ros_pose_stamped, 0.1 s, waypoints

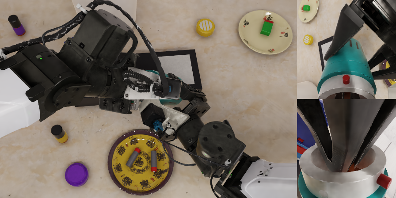R 288 -44 162, 86 50 -10, 44 -63 65, 66. L 277 -7 203, 30 -56 -77, -89 13 -44, 5. Camera 3 -2 745, 41 -2 -91, -1 -100 2
right_pose: {position: {x: 0.2880, y: -0.0437, z: 0.1617}, orientation: {x: 0.607, y: 0.428, z: 0.666, w: 0.061}}
right_gripper: {position: 0.0660}
left_pose: {position: {x: 0.2770, y: -0.0066, z: 0.2030}, orientation: {x: 0.569, y: -0.750, z: 0.334, w: 0.050}}
left_gripper: {position: 0.0054}

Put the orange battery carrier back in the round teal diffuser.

right_pose: {position: {x: 0.2880, y: -0.0437, z: 0.1617}, orientation: {x: 0.605, y: 0.426, z: 0.670, w: 0.060}}
right_gripper: {position: 0.0551}
left_pose: {position: {x: 0.2780, y: -0.0062, z: 0.2040}, orientation: {x: 0.567, y: -0.749, z: 0.339, w: 0.052}}
left_gripper: {position: 0.0145}
